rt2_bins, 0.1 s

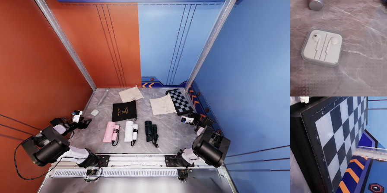R 335 -463 88, 91 8 -40, 40 -3 91, 35. L 294 461 71, 77 -28 -57, -28 -96 9, 85. Camera -54 -64 793, 65 0 -76, 0 -100 -1

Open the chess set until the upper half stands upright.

0 129 127 128 127 127 129 157 128 129 127 129 127 128 23
